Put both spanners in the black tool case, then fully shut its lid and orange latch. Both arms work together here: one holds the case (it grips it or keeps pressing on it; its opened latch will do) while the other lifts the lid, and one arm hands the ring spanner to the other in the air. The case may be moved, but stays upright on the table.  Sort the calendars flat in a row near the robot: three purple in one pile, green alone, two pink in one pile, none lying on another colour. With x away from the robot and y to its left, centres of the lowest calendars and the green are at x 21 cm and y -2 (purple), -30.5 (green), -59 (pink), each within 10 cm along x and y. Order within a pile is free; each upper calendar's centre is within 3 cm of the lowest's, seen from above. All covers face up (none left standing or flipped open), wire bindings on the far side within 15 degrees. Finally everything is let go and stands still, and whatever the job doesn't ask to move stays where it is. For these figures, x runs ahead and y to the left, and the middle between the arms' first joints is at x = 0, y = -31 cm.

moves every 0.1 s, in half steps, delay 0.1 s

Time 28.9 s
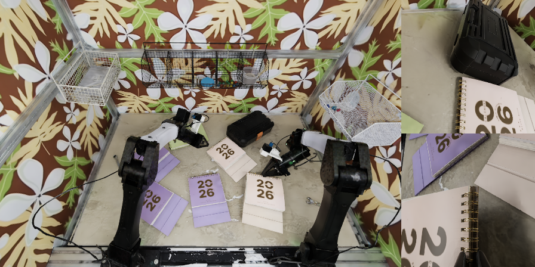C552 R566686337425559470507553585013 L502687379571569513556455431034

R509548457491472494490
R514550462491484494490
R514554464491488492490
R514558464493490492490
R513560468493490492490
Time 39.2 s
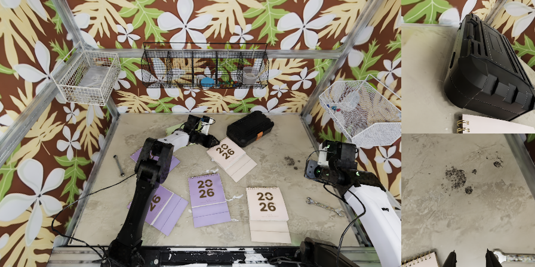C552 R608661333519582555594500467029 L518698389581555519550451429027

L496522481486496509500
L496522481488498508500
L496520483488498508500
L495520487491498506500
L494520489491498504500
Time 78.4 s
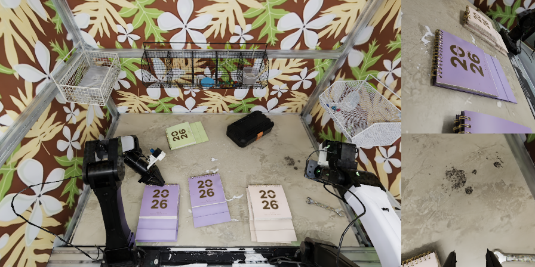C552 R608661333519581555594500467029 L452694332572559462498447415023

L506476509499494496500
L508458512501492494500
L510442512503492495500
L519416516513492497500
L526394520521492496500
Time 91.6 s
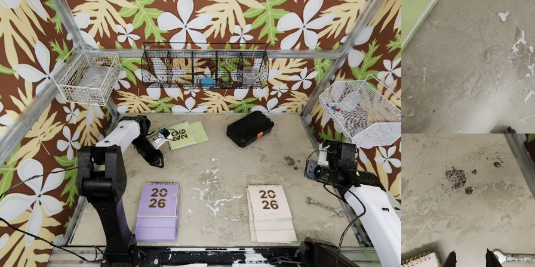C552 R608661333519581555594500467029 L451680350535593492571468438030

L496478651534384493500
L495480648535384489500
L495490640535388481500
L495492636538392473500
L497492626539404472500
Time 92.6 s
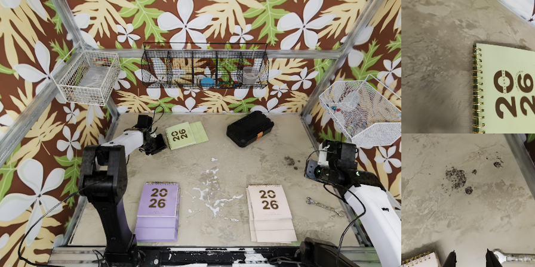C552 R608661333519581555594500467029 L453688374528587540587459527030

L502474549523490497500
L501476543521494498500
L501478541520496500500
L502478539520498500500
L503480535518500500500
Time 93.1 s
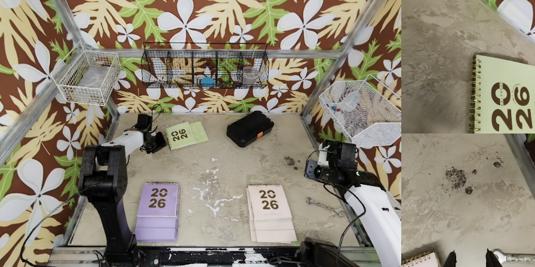C552 R608661333519581555594500467029 L453687376528585544585457529030

L502484529515500499500
L500488520510500500500
L501492515508500500500
L500494508
hold
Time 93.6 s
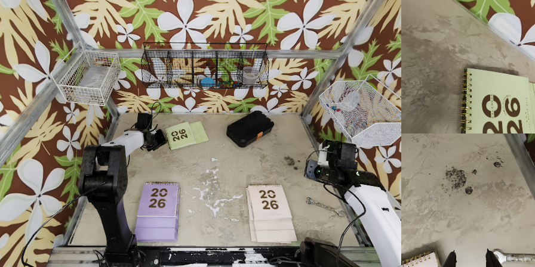C552 R608661333519581555594500467029 L453685380528582550585455527030

hold
hold
L501502496
L501502496
L501502496
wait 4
L497514524500502498500
L496530548501502494500
L492536564502502492500
L494532564504504491500
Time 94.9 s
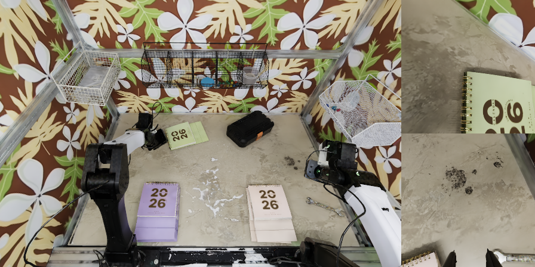C552 R608661333519581555594500467029 L453690384529583548585455527030

L493512552506504491500
L493496543510502492500
L495500532509502494500
L497512524507502495500
L496522520505502497500
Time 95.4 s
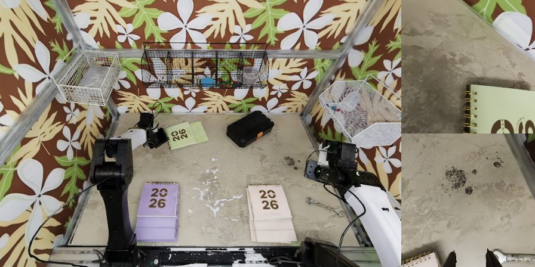C552 R608661333519581555594500467029 L453694389531581549584452526030

L495528515
L497524514505502497500
L498526510
L503528507
L509528504
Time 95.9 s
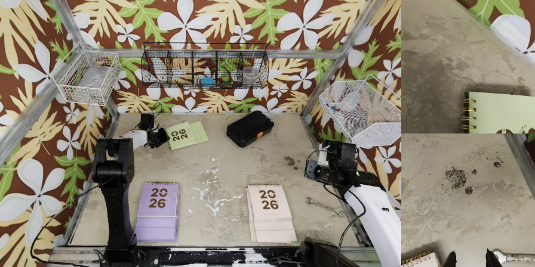C552 R608661333519581555594500467029 L453696391532579552583450524030

L516528501
L518528502494500499500
L522528503492500498500
L524530503492500498500
L516530499492500500500
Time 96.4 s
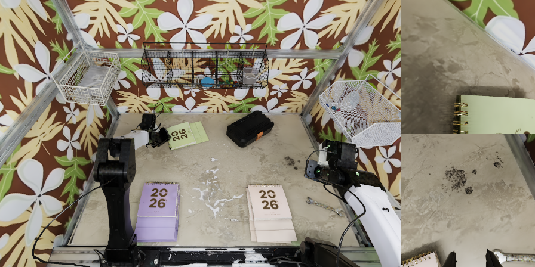C552 R608661333519581555594500467029 L456696393533578553583449523030

L507530495492500500500
L503530495492500500500
L504530493492500500500
L504530493492500500500
L504530493492500500500
L504528493492500500500
L504530493492500500500
L504530493492500500490
L502532490492500500490
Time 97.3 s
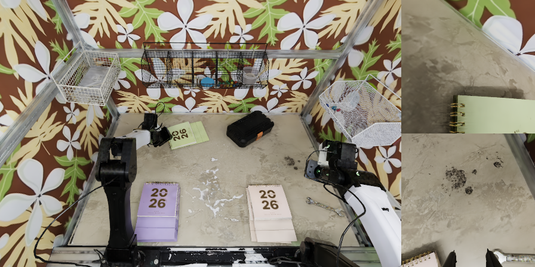C552 R608661333519581555594500467029 L457696394533578554583449523025

L501530488490500500490
L501528486490500500495
L501528484490500500500
L500526482490500500500
L500526482490500500484
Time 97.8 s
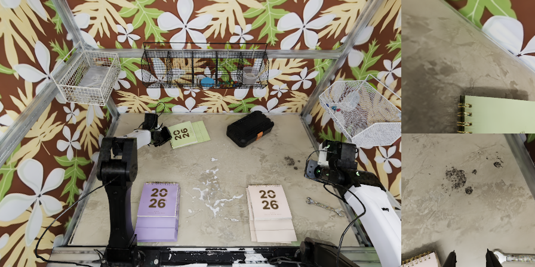C552 R608661333519581555594500467029 L457697395533577554583449523016

L500526482490500500484
L500524482489500502488
L498522479489500502488
L498482479490500498488
L496442479491500496490
L496422481493500494490
L496406483495500493490
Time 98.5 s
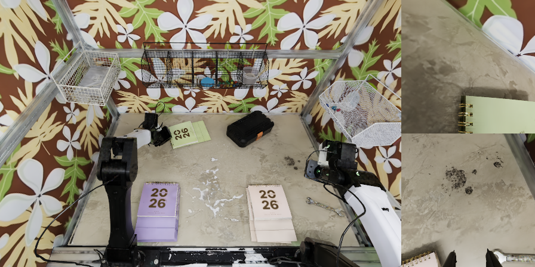C552 R608661333519581555594500467029 L457696395534578553582448524013

L495404487501502494490
L495404495505502495490
L497408503511502496490
L496410509515502497490
L496412511517502496490
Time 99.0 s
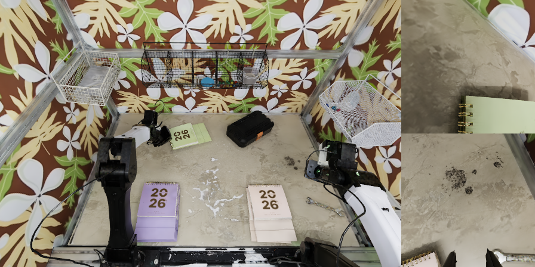C552 R608661333519581555594500467029 L458694391535582546581449529013

L495412513517502496490
L495412515517502496490
L495412515519502496490
L496416520519502496490
L497422526521502496490
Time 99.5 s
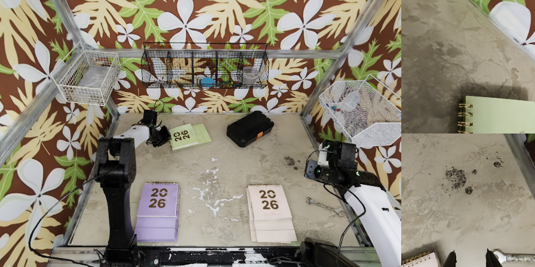C552 R608661333519581555594500467029 L457691389535582545581449529013

L501438525519502498490
L504462519515502499490
L506484511509502498490
L503498507
L503502505
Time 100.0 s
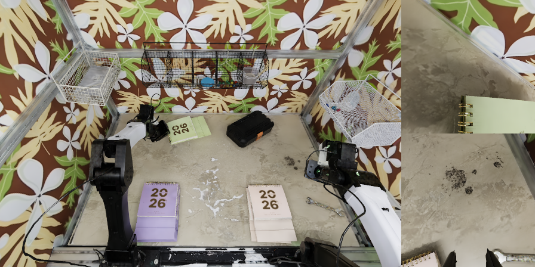C552 R608661333519581555594500467029 L457683392537578551581446524013

L502504502
L500506502
L500506500
L500508498
L500508498
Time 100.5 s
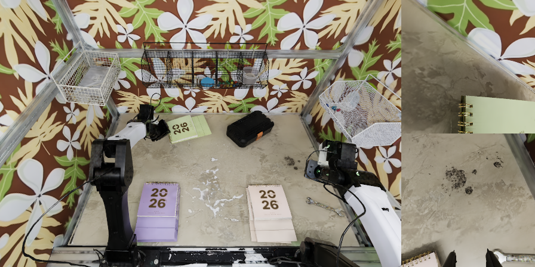C552 R608661333519581555594500467029 L457682393537577552580445523013

L498508498
L499508496
L501508496
L499508496
L498508498
L499508496
L500508498
L526500465498524498490
L551494433499550494490
L573490405499572494490
L586476394501584494490
L593468391503590495490
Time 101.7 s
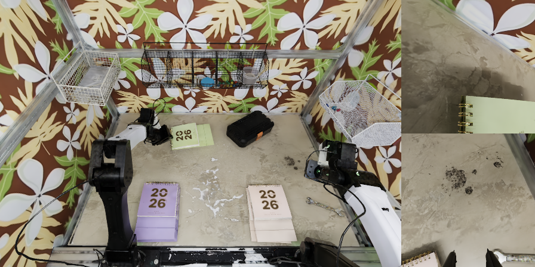C552 R608661333519581555594500467029 L462685383550577539583444504013

L601470383503594495490
L603478373499596496490
L599478372497596495490
L594472375497594493490
L592476375495594493490
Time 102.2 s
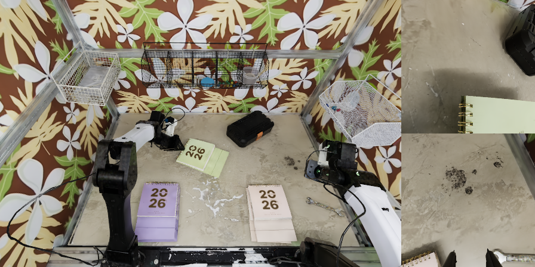C552 R608661333519581555594500467029 L478682367563577509572445457013

L588490367491592494490
L585504361484592497490
L582512356482592500490
L579510353479590502490
L569512359479586502490
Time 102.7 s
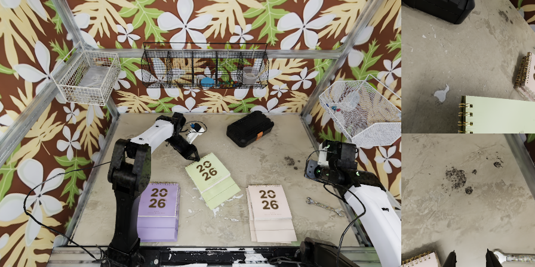C552 R608661333519581555594500467029 L496680351559577476535449422013

L560516365481582504490
L538536390482564508490
L518556406485550511490
L499560430487532514490
L487560448487518514490
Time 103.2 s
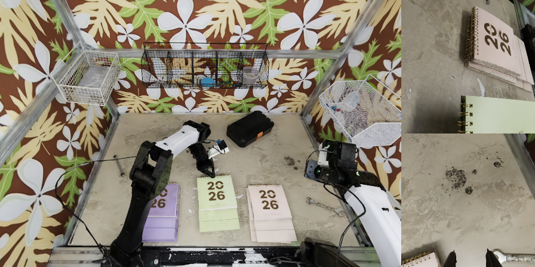C552 R608661333519581555594500467029 L510685337546577456499451413013

L480560459487508514490
L481558463487504514490
L481556465487502512490
L482552468487502512490
L483540466485502513490
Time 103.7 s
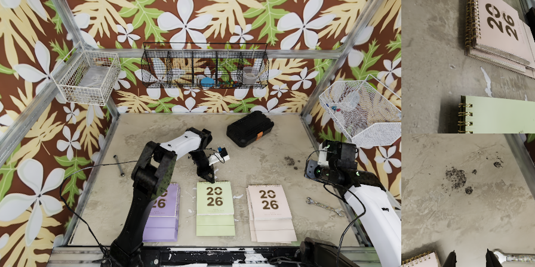C552 R608661333519581555594500467029 L509693336544579457498453412013

L486530470485502511490
L487526475488504510490
L487524475488504510490
L487524475488504510490
L487524475488504510490
L489522475488504510490
L490518479490504508490
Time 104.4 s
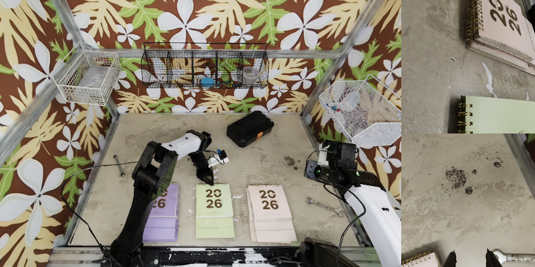C552 R608661333519581555594500467029 L508695334543577454499449414013

L491510484494504507490
L490504490499504506490
L491502494
L491502496
L491502496
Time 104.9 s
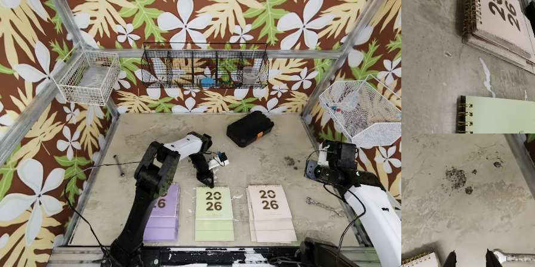C552 R608661333519581555594500467029 L508697332542577451498447415013

L492500498
L492500498
L494500499
L494500499
L494500499
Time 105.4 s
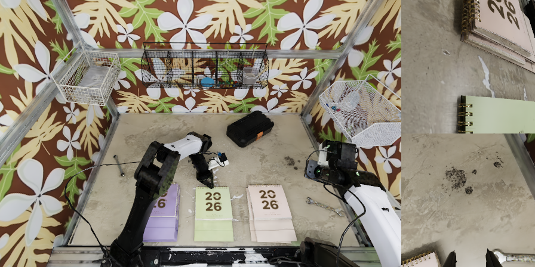C552 R608661333519581555594500467029 L508697332541577451498447415013

R479520551496474501527 L496496499499498504514
R456538601494450501527 L496492499499498504510
R438548648496430501514 L497488503500498502508
R429542671506422501500 L501486513
R425524676514420501500 L503466515
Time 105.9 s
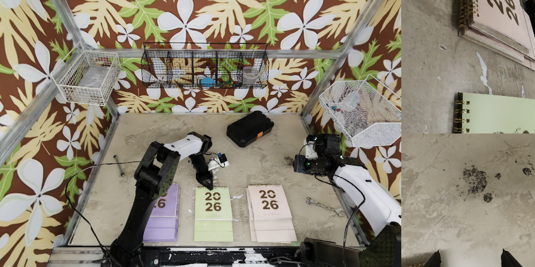C552 R603672345507587548599499487056 L507696331539577450498446416022

R425514680520418502500 L506446520
R423520676518416504500 L515424526505490497500
R424532662513418505500 L524406530507484497500
R431536630511428504500 L534412534518460512500
R437538603509436504500 L541414539527440526500
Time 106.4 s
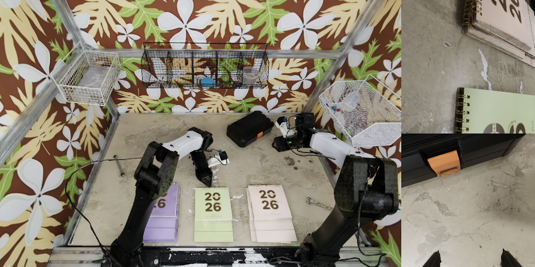C552 R590681382480585549593500537056 L505690333532582453507448415022

R450528563507452506500 L552420544535420526500
R461522541505464505500 L557432549541408521500
R472514515501476504500 L554450554541398511489
R479508504499484504500 L556456565543392501489
R482506498497490505500 L558460572544390485495
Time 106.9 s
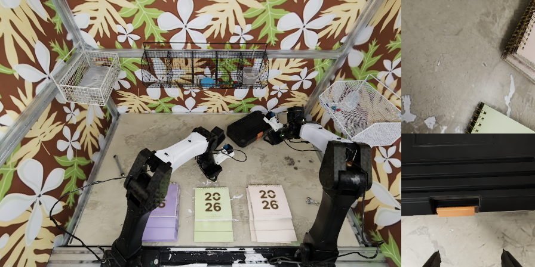C552 R585685392471582549584498554056 L510682333522597486555476420012

R482508496497492505500 L566458575547388473500
R484508497497492505500 L569454578546390459500
R484508497497494505500 L575448581546390447500
R488508497497494503500 L575446581544394436500
R490506498 L575440579544396428500
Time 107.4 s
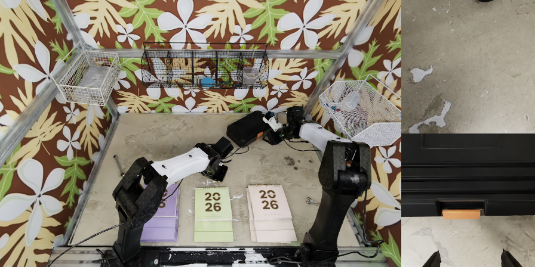C552 R584685391468582547583500556056 L515685335522595523592488462012

R496504499 L577438578540400417500
L576436576540404408500
L574436573537410402500
L572434573536412397500
L573430571536418391500
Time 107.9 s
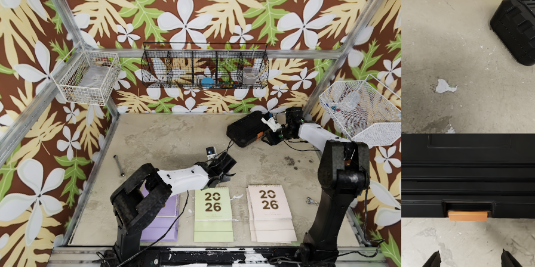C552 R583685391467582546582501558056 L523690340527579555592461511012

L570436566533422386500
L563452559526428387500
L558460553524434389500
L551456548522444396500
L548448543521452402500
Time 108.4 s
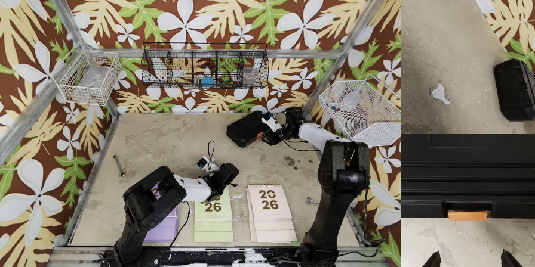C552 R583685391467582546582501558056 L531692346529555578552422535012

L540444535519466420500
L534446530516476434500
L530450523514486452500
L527456518510494463500
L528462514508500471500
